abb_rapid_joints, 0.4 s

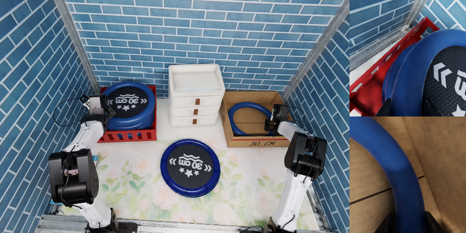R joints -13 136 99 -14 18 -10, 562 -487 32, 51 -42 -75, -27 -91 32, 35. L joints 12 99 72 -13 -11 -37, 473 430 180, 70 32 -64, 65 -67 36, 36. Camera -76 72 885, 62 1 -79, 5 -100 3
T_ROB_R: MoveAbsJ [-12.7,136.0,99.3,-13.8,17.9,-9.5], vmax, fine, tool0;
T_ROB_R: g_MoveTo 35.2;
T_ROB_L: MoveAbsJ [12.2,98.7,71.6,-13.1,-10.6,-37.2], vmax, fine, tool0;
T_ROB_L: g_MoveTo 35.8;

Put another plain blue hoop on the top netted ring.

T_ROB_R: MoveAbsJ [-12.8,135.7,99.9,-15.3,17.5,-9.4], vmax, fine, tool0;
T_ROB_R: g_MoveTo 23.5;
T_ROB_L: MoveAbsJ [12.6,99.6,71.5,-12.8,-11.9,-38.2], vmax, fine, tool0;
T_ROB_L: g_MoveTo 0.0;
